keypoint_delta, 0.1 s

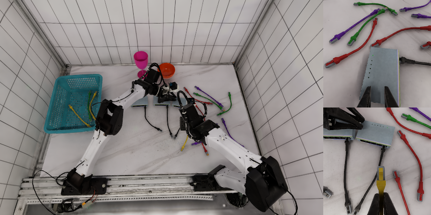R 142 801 373, -2 80 61, 100 -1 5, 5. L 82 867 537, 84 53 -6, -8 1 -100, 16. Camera 915, 1 88 48, 100 -1 0

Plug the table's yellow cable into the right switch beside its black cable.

R449504492534486519523488510 L500523499498503492499505501
